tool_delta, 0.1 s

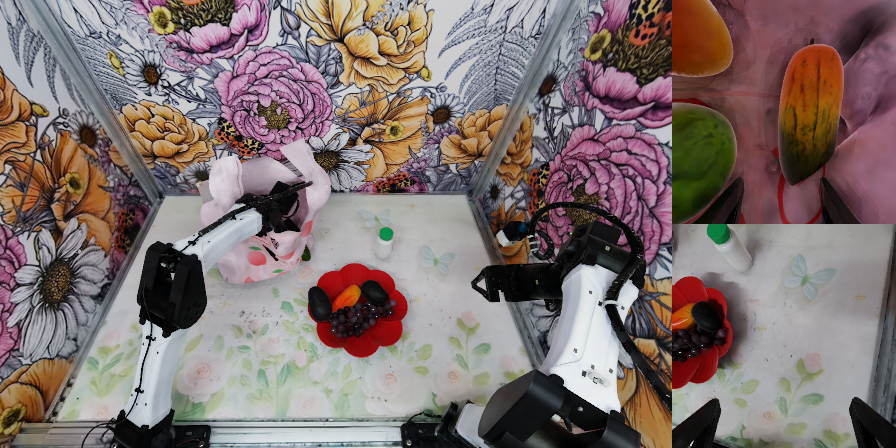R 339 574 324, -24 85 46, 97 18 18, 94. L -129 735 524, 18 96 23, 76 -28 58, 55. Camera 797, 0 76 64, 100 0 0

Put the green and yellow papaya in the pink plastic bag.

R500500500500500500500 L498498501501499501499
